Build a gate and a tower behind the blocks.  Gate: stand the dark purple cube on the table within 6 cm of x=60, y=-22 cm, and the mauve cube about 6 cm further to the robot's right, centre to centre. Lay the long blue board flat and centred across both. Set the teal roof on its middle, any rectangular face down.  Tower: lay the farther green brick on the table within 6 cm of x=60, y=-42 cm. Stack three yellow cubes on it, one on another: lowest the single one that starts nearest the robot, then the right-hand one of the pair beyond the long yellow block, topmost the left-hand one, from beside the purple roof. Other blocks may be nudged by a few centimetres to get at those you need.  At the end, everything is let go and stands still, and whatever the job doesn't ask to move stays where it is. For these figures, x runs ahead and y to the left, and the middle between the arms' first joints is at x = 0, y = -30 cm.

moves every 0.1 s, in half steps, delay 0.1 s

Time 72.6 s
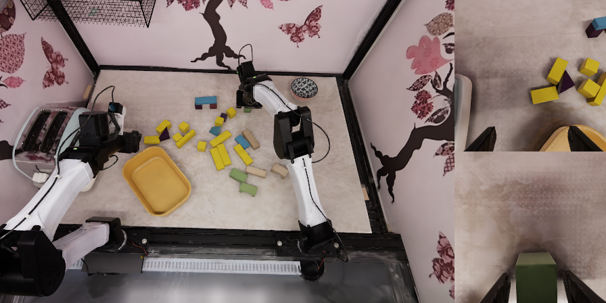C563 R529711414501591540600499497050 L424679356508571570599501488065

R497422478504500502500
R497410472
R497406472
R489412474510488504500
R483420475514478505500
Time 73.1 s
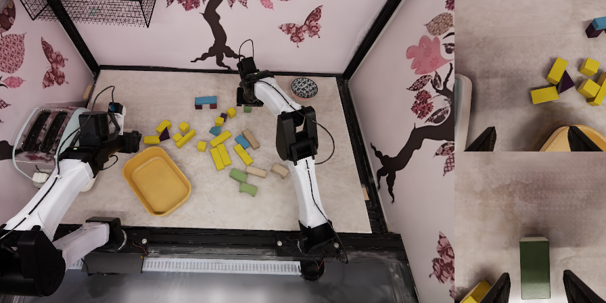C563 R528702410501591541600500498050 L424679356508571570599501488065

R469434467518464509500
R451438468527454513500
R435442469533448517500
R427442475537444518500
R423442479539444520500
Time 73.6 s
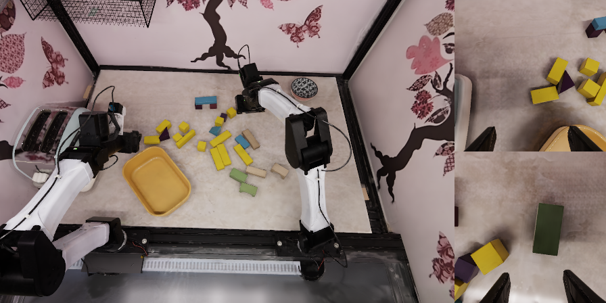C563 R524700398488590543598504519050 L424679356508571570599501488065

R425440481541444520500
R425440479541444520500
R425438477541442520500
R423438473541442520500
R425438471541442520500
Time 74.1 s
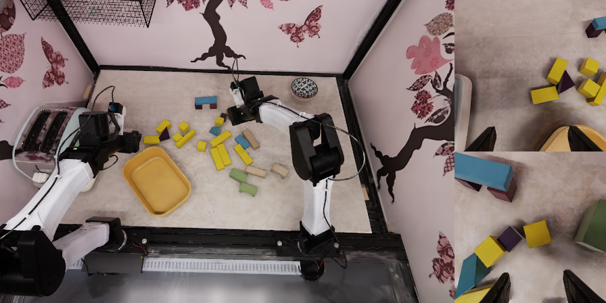C563 R514699391468583547589508546050 L424679356508571570599501488065

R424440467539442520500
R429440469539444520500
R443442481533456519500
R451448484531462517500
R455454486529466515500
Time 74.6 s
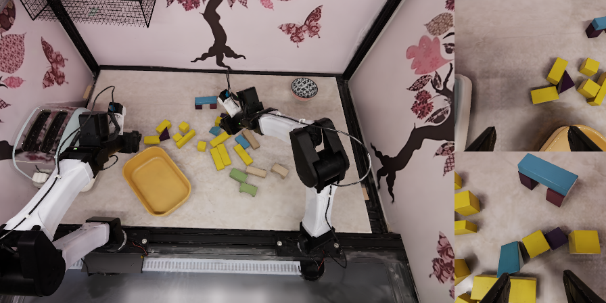C563 R504698383448573544570507571050 L424679356508571570599501488065

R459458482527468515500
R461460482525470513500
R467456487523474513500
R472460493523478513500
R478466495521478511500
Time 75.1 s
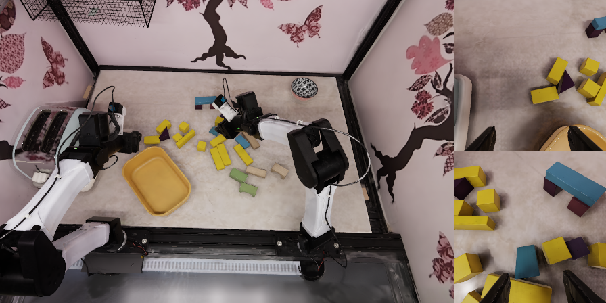C563 R499698380440568541561505579050 L424679356508571570599501488065

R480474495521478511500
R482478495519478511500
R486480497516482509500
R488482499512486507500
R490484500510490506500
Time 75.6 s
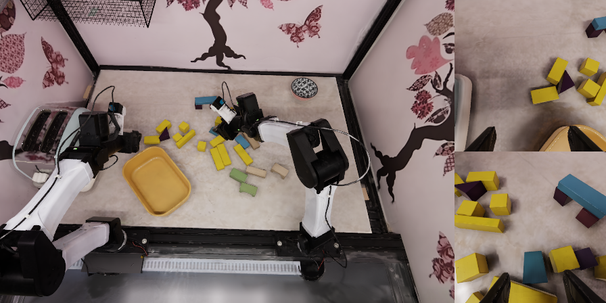C563 R497697379434564540554503584050 L424679356508571570599501488065

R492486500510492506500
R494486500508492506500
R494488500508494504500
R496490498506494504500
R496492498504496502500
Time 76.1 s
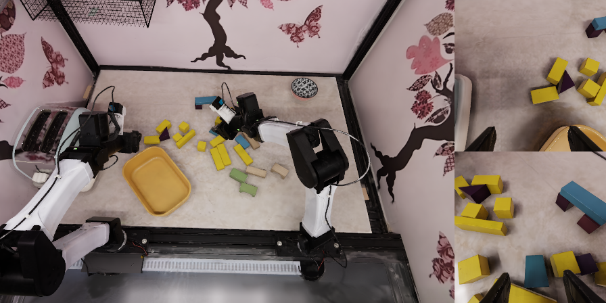C563 R496696379432562540552501586050 L424679356508571570599501488065

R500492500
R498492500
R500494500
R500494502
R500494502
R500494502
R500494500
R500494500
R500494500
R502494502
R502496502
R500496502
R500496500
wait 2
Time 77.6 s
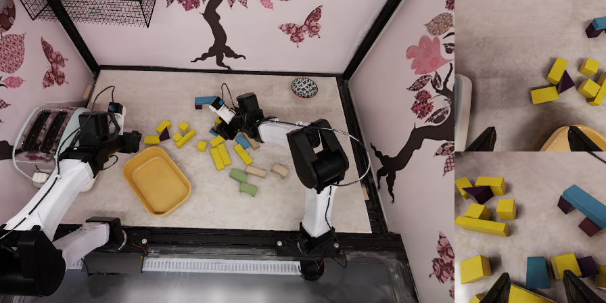C563 R496696379431561540550501586050 L424679356508571570599501488065

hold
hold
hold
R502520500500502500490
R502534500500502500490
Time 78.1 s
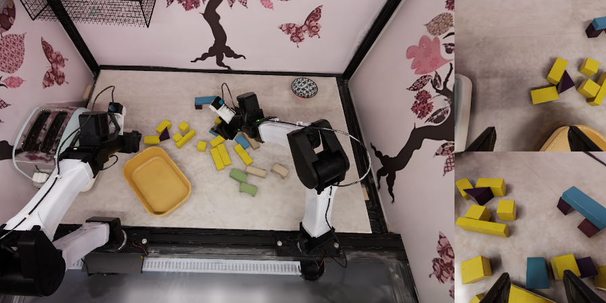C563 R496695379431561540550500586048 L424679356508571570599501488065

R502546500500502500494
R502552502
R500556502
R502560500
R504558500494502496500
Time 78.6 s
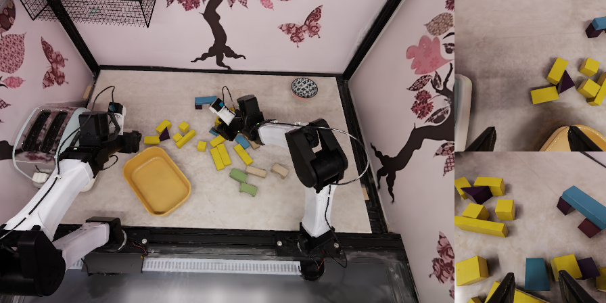C563 R496698379430559541550499586040 L424679356508571570599501488065

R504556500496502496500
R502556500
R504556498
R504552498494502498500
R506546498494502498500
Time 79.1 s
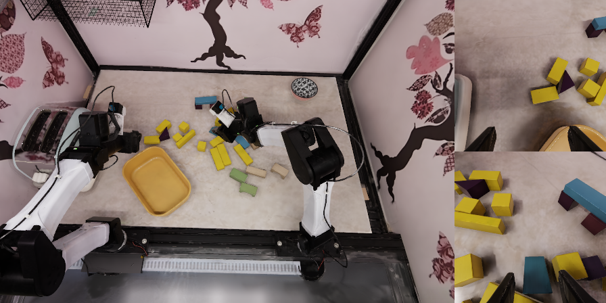C563 R496702379431559541550499586040 L424679356508571570599501488065

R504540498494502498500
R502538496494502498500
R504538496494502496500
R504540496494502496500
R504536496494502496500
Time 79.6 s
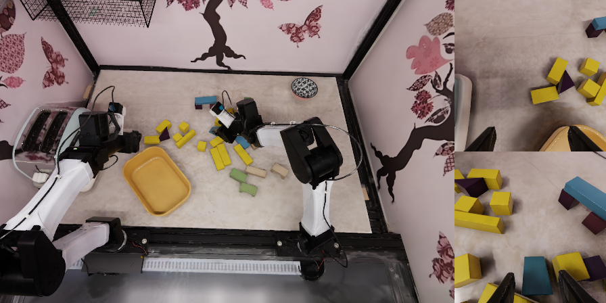C563 R496704379431559541551499586040 L424679356508571570599501488065

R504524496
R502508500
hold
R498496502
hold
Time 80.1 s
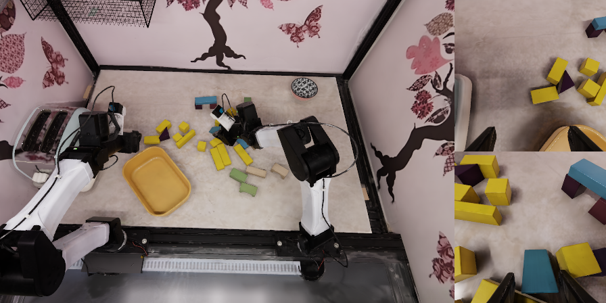C563 R496707379432561540551500586040 L424679356508571570599501488065

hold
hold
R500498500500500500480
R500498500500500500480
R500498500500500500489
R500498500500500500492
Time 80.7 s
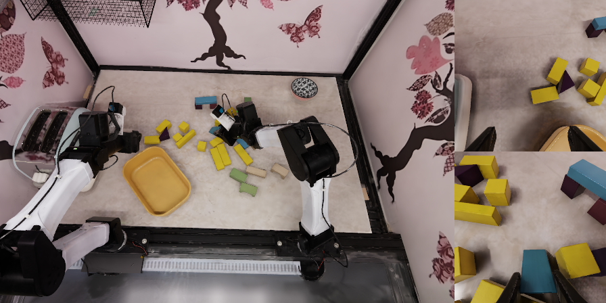C563 R496707379432561541551500586029 L424679356508571570599501488065

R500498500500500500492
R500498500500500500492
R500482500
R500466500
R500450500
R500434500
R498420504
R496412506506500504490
